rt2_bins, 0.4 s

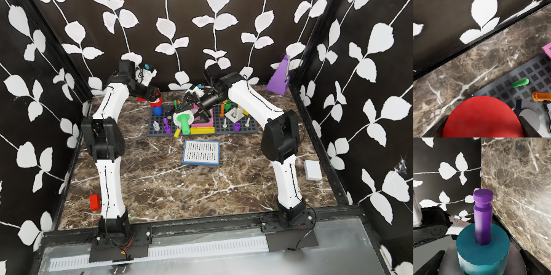R 357 50 246, -22 87 -43, 0 -45 -90, 75. L 595 200 147, 53 -38 -76, -55 -83 3, 64. Camera -160 3 880, 55 -4 -84, -9 -100 -1

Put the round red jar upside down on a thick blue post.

0 128 128 128 128 128 128 159 128 130 127 128 128 128 191
